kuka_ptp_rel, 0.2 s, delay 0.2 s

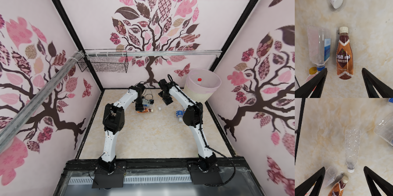R joints 24 143 140 -74 9 84, 495 -110 103, 27 -5 -96, -84 -50 -21, 87. L joints -23 128 114 -66 7 70, 431 104 95, 11 -16 -98, -99 3 -12, 80. Camera -55 59 799, 64 -1 -77, -2 -100 0

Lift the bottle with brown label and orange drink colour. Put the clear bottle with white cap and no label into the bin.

R: PTP_REL {A1 0.06, A2 -0.31, A3 -0.40, A4 0.45, A5 0.08, A6 0.12}
R: GRIP(88.9)
L: GRIP(78.7)
